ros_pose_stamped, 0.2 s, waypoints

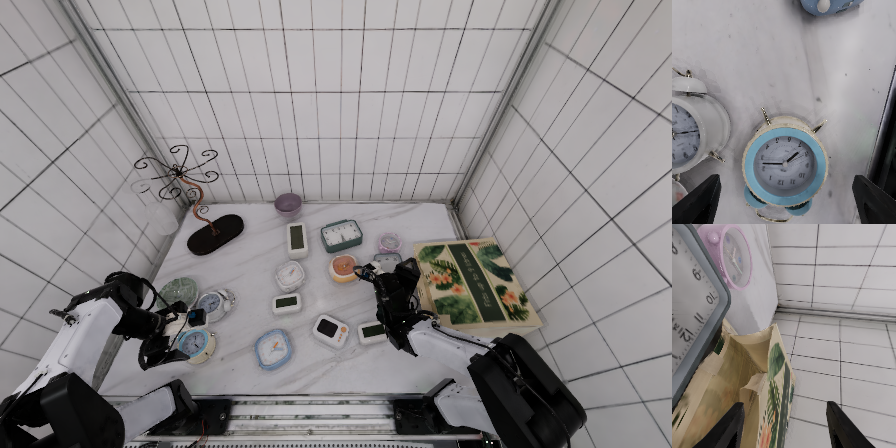R 337 -273 142, 85 -48 -23, 22 -9 97, 58. L 160 327 93, 6 -34 -94, -98 -20 1, 91. Camera -54 -59 800, 65 0 -76, 0 -100 0
right_pose: {position: {x: 0.3368, y: -0.2734, z: 0.1424}, orientation: {x: 0.671, y: 0.406, z: 0.306, w: 0.540}}
right_gripper: {position: 0.0578}
left_pose: {position: {x: 0.1598, y: 0.3273, z: 0.0928}, orientation: {x: 0.764, y: -0.620, z: 0.132, w: 0.116}}
left_gripper: {position: 0.0911}

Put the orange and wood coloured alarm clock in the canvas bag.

right_pose: {position: {x: 0.3458, y: -0.2557, z: 0.1232}, orientation: {x: 0.693, y: 0.503, z: 0.286, w: 0.430}}
right_gripper: {position: 0.0646}
left_pose: {position: {x: 0.1596, y: 0.3271, z: 0.0928}, orientation: {x: 0.764, y: -0.620, z: 0.133, w: 0.117}}
left_gripper: {position: 0.0926}
